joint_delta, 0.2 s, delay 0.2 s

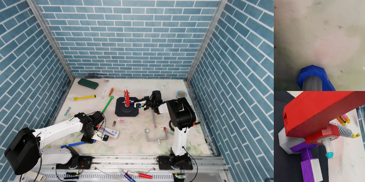R joints 15 112 51 31 -44 -78, 410 -73 81, 42 83 -37, 65 1 76, 15. L joints -36 72 37 -61 -5 63, 130 225 45, -3 12 -99, -99 16 5, 40. Camera -151 -63 861, 65 -1 -76, 0 -100 1

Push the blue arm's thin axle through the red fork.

R500500500500500500501 L507505481549519508501
